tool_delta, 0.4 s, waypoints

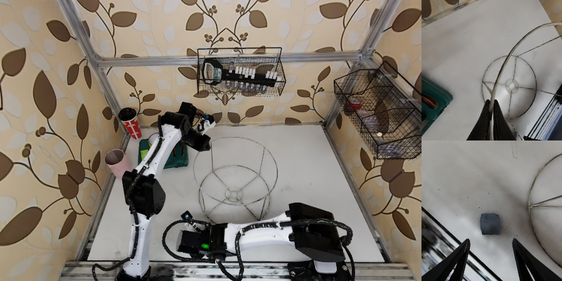R -81 820 239, -32 86 39, 77 0 64, 68. L -44 684 559, 49 85 20, 72 -26 -65, 4. Camera 879, -3 75 66, 100 4 0

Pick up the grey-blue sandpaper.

R499499519499497498499 L500500500500500500496
